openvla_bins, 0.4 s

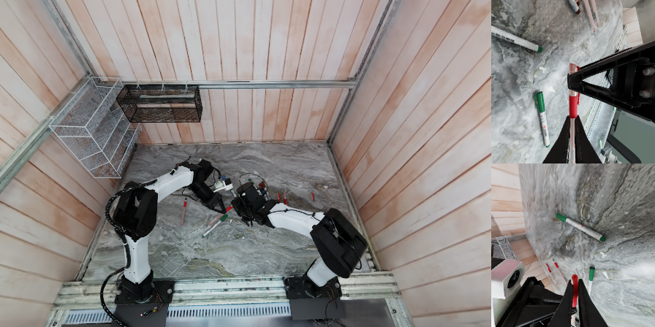R -45 176 887, -50 8 86, 48 85 21, 9. L -95 199 867, 62 72 31, 48 -4 -88, 7. Camera 889, 0 -63 -78

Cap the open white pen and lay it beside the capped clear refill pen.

136 125 124 128 127 129 64 128 128 128 128 128 128 0
